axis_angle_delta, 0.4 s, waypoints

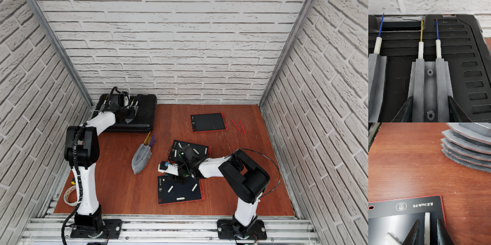R 220 20 40, -2 76 -65, 100 1 -2, 21. L 595 259 101, 71 -8 -70, -7 -100 5, 42. Camera -134 -58 910, 63 0 -78, 0 -100 1

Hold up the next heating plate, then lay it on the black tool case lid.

right position: -0.1 -0.3 -0.8; rotation: -0.78 -0.32 -0.54 0.9; gripper: 2.1
left position: 1.1 1.5 -0.5; rotation: 0.54 -0.48 0.69 5.3; gripper: 0.0
